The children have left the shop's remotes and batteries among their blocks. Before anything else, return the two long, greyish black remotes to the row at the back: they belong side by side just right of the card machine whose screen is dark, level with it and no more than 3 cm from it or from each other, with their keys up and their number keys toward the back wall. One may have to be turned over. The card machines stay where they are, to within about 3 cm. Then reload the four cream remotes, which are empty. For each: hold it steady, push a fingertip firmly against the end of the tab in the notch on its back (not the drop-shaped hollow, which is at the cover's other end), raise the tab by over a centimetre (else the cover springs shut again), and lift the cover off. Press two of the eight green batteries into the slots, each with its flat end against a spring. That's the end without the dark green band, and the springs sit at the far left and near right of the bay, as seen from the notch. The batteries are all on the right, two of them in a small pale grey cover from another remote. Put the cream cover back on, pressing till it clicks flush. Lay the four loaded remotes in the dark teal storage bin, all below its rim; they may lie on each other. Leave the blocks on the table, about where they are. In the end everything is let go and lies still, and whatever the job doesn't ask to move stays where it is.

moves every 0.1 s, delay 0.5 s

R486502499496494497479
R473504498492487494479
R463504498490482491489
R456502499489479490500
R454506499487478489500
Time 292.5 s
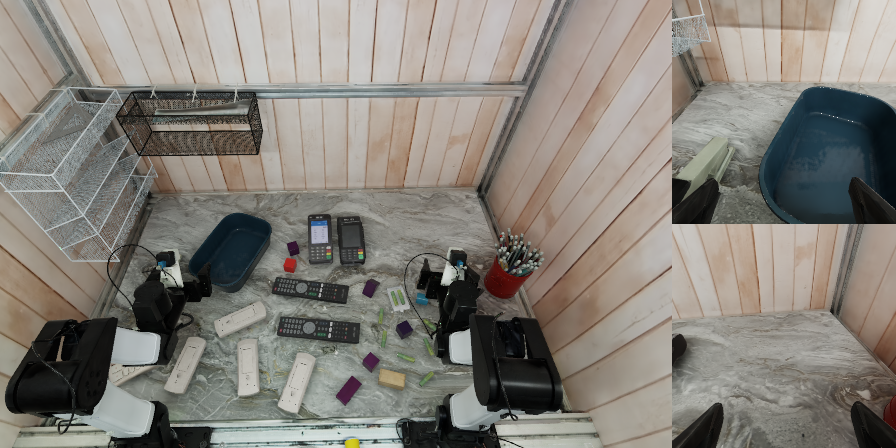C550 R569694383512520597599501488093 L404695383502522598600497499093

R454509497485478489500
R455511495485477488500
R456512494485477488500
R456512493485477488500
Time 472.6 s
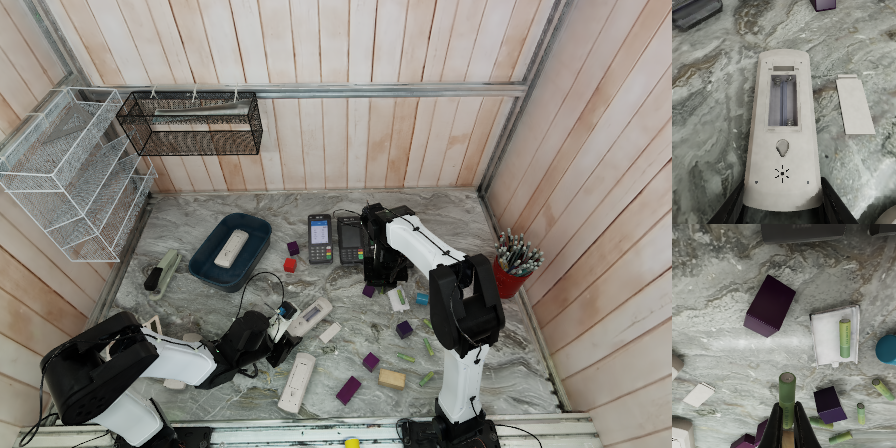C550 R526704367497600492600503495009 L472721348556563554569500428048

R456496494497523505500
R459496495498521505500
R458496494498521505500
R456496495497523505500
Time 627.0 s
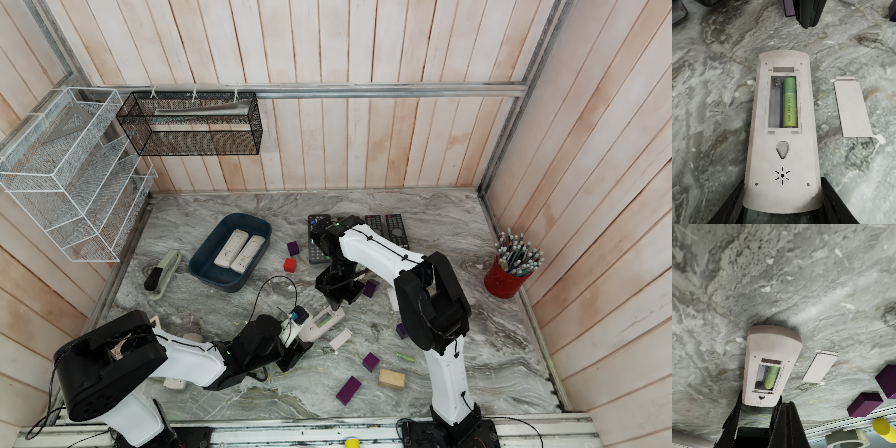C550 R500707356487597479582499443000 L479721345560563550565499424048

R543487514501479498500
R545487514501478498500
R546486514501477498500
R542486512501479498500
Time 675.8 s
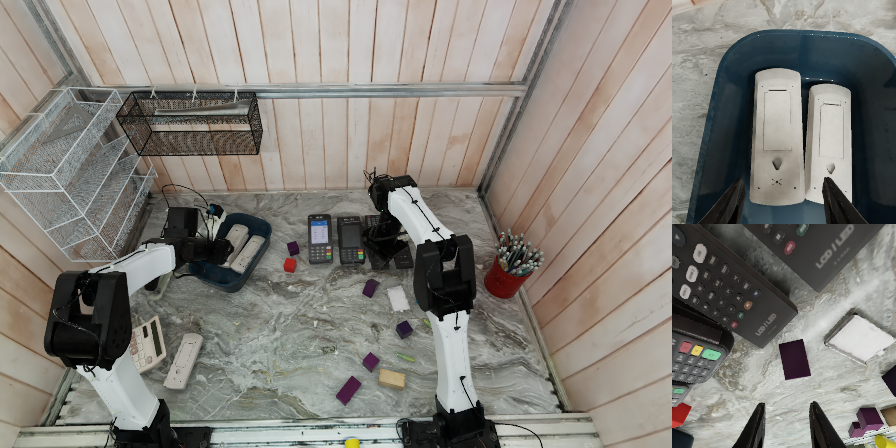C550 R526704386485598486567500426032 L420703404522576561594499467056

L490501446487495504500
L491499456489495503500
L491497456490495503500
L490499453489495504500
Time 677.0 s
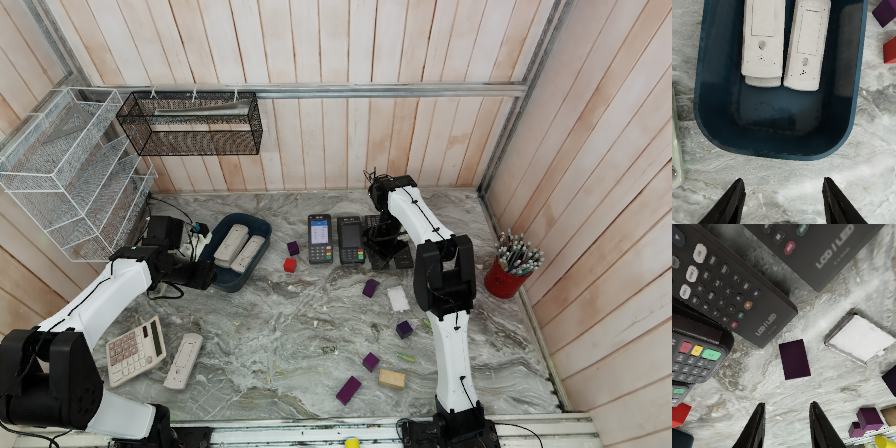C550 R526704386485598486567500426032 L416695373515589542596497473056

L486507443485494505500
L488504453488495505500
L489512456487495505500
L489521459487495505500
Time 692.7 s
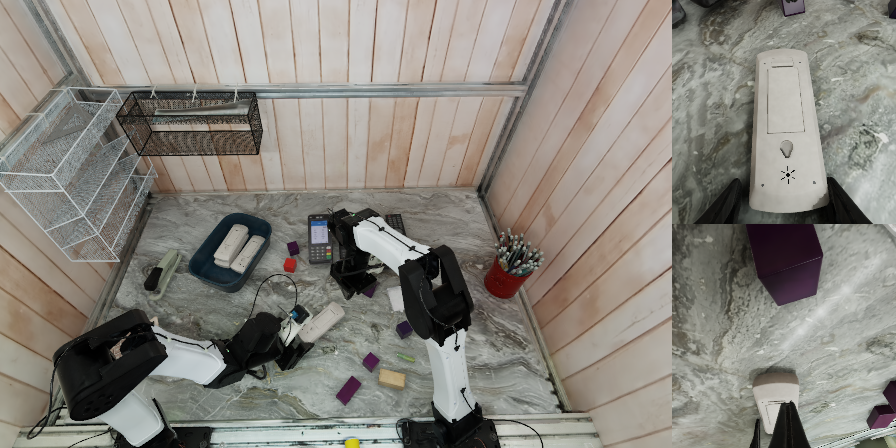C550 R506710364487598483565496424000 L479721345560563549563500423060

R491497498503501503500
R491498497503501502500
R493498498503501502500
R494495499503500502500
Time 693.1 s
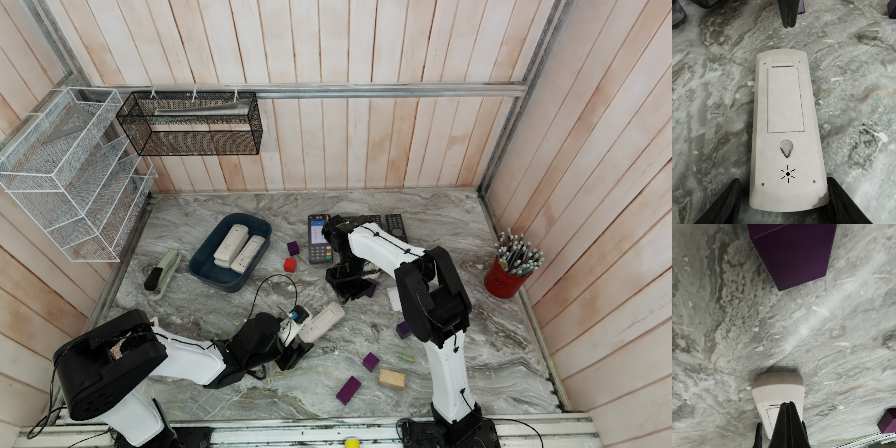C550 R503713363486598484564496423000 L479721345560563549563500422060

R496493501503500502500
R497493500503500502500
R497492500502500502500
R497492500
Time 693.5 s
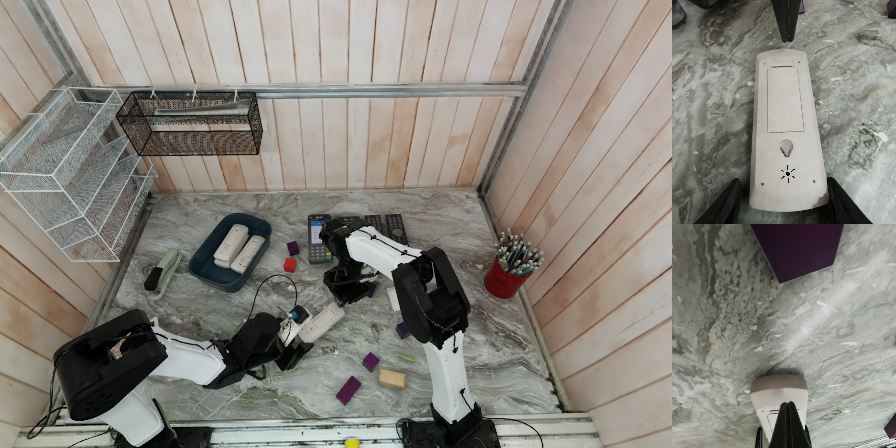C550 R502715362486598484563497423000 L479721345560563549563500422060

R497492500
R498494500
R498497500
hold
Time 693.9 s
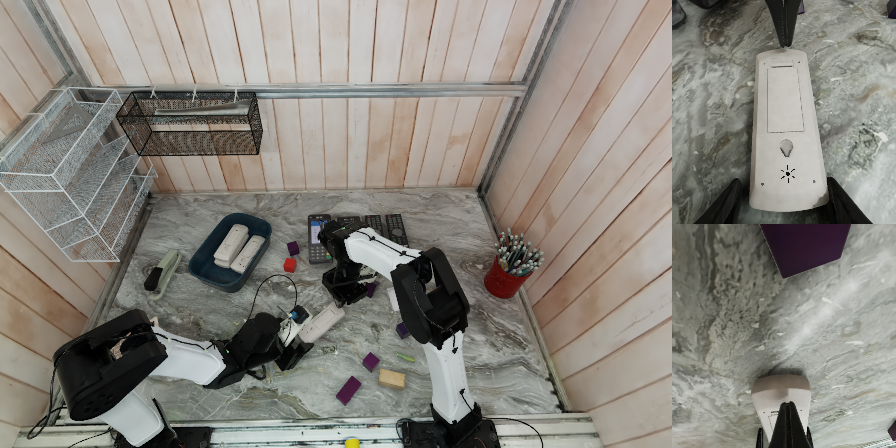C550 R501715362486598485563497423000 L479721345560563549563500422060

hold
hold
L500501500499500500494
L500501500499500500494
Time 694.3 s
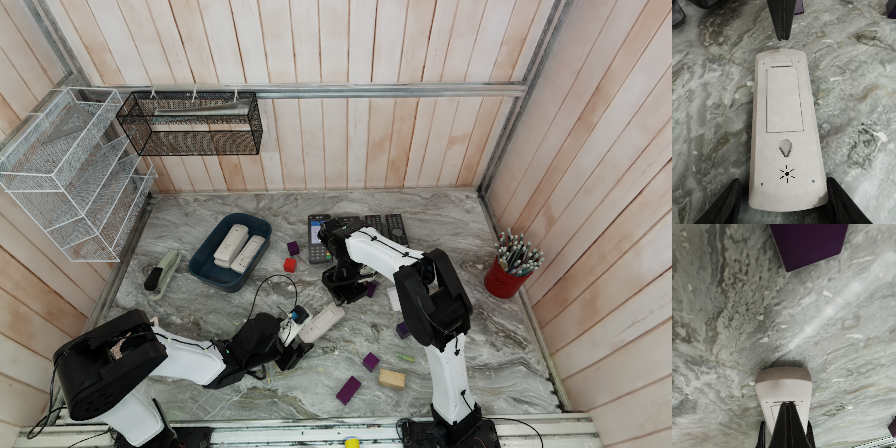C550 R501713362484598487563500423000 L479721345560563549563500422060

L500500500500500500488
L500500500500500500488
L500500500500500500488
L499500501500500500488
L500500500500500500494
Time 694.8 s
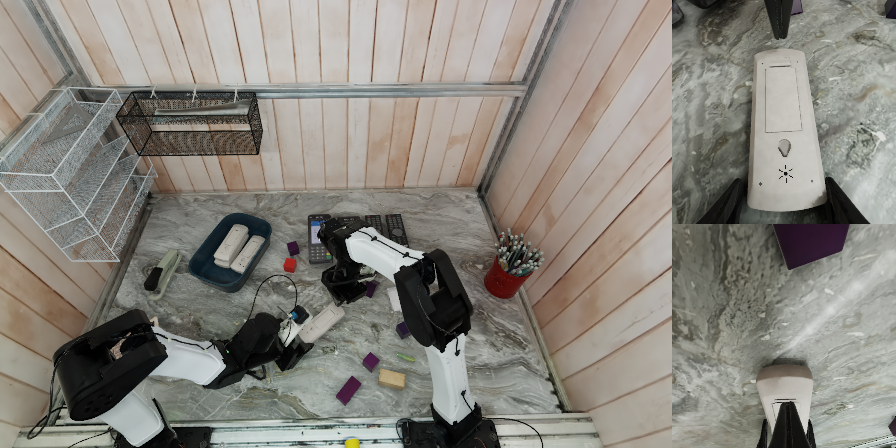C550 R500713362484598487563500423000 L479721345561563549563500422056

L500500500500500500494
L500500500500500500494
L500500500500500500504
hold
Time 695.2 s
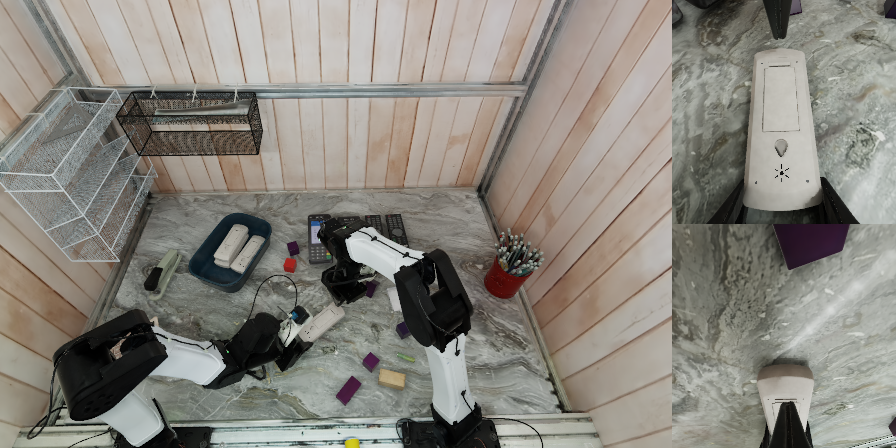C550 R500713362484598487563500423000 L479721345561563549562500422049

hold
R499505499
R499508499500499500500
R498510499
R497511500500498500500
R497511501
R497513501499498500500
R498513500
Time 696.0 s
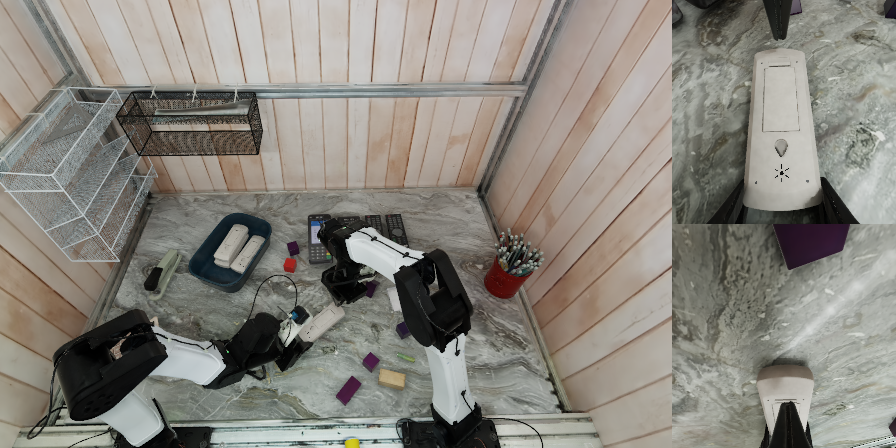C550 R500713362484598487563500423000 L479721345561563549562500422048

R499510500
R499506500
R499504500
R500504500
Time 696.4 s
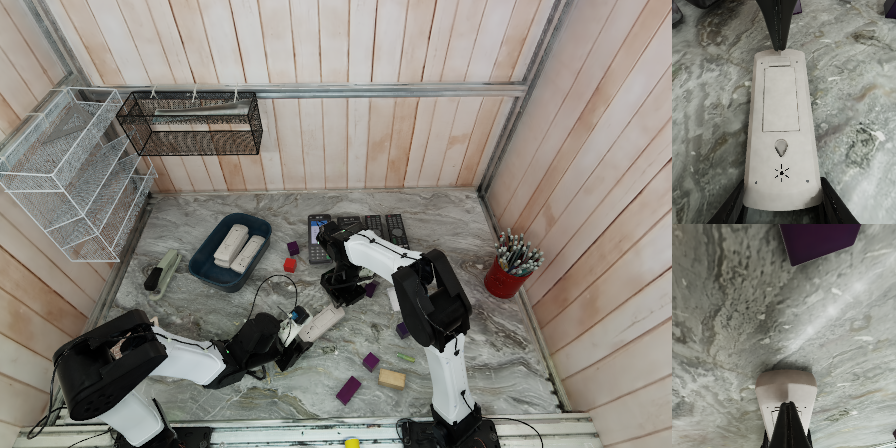C550 R500715361484598487564501423000 L479721345561563549562500422048

R500504500
R500504500
R500502500
hold
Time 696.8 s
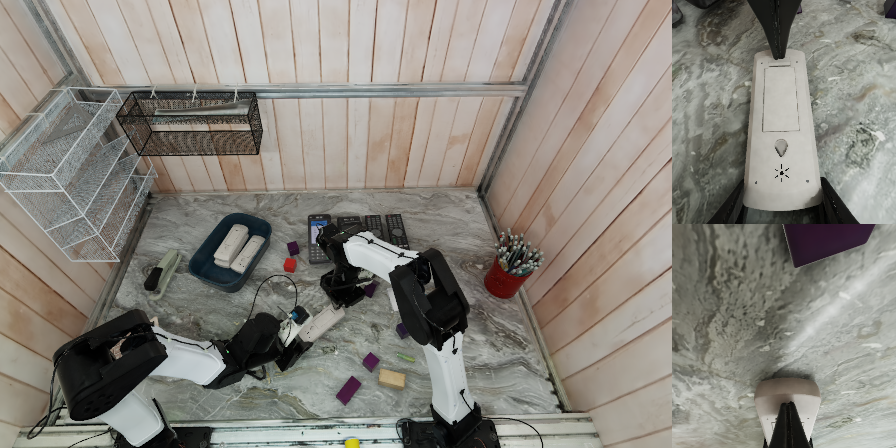C550 R499717361484598487564500423000 L479721345561563549562500422048

hold
R493501494498498502500
R487501488497497503500
R478500479494496506500
R473499473492495507500
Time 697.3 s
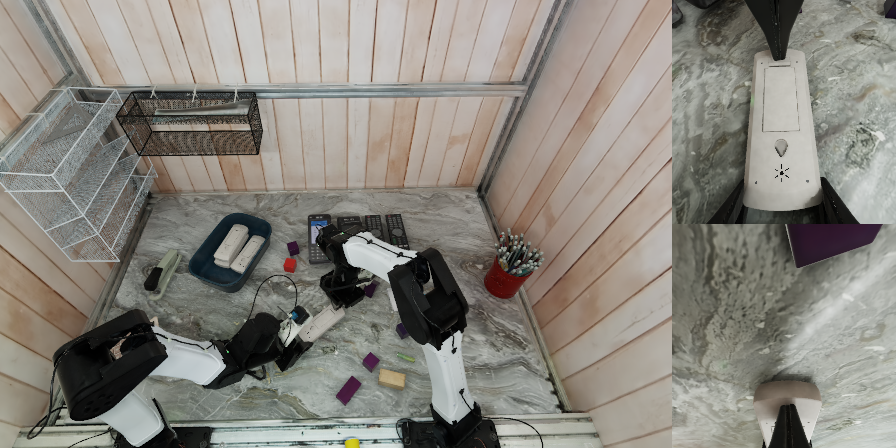C550 R499718361484598486565500424000 L479721345561563549562500422048

R472499472492495508500
R472498472491495508500
R472497472491495509500
R472495473491495509500
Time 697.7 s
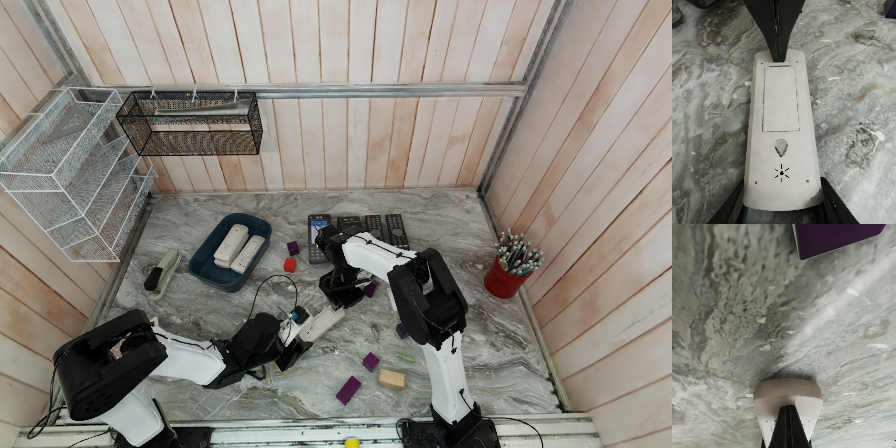C550 R499718361484598486565500424000 L479721345561563549562500422048

R473493472491496509500
R472491472491495509500
R472489472491496509500
R472487472491496509500
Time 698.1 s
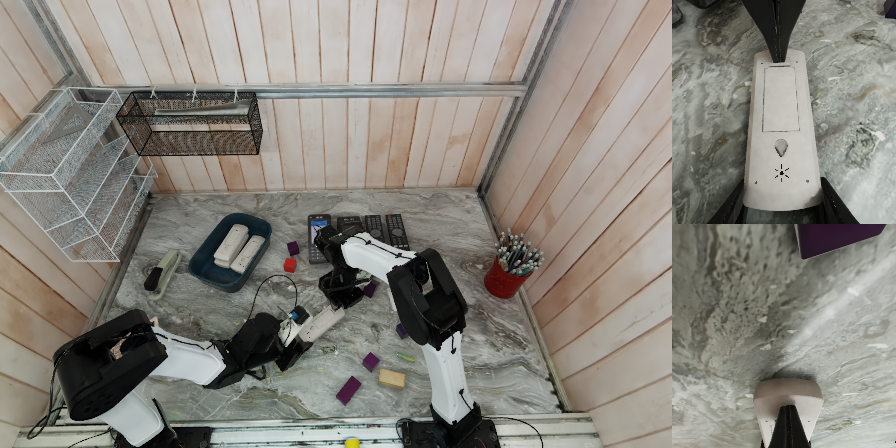C550 R499718361485598486566500425000 L479721345561563549562500422048

R472486472490496509500
R475486475491497509500
R477487478492497508500
R480489480493498508500
R482490482493498507500
R483492484494499507500
R485493486495499506500
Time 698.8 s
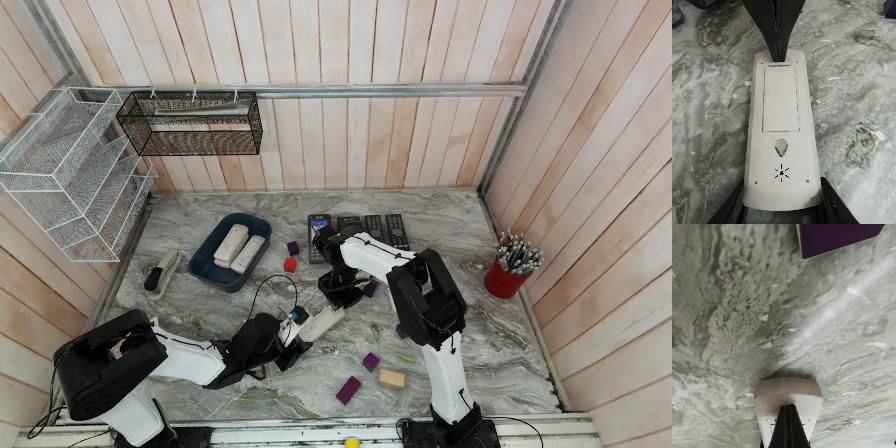C550 R499718361486598487566500425000 L479721345561563549562500422049

R487494488495500506500
R488495489496500505500
R488495489496500505500
R488494489496500505500
R488494489496500505500
R488495489496500505500
R488495489496500505500
R488495489496500505500
R488495489496500505500
R489495489496499505500
R489495490496499505500
R489495490496499505500
R489495490496499505500
R489495490496499505500
R489495490496499505500
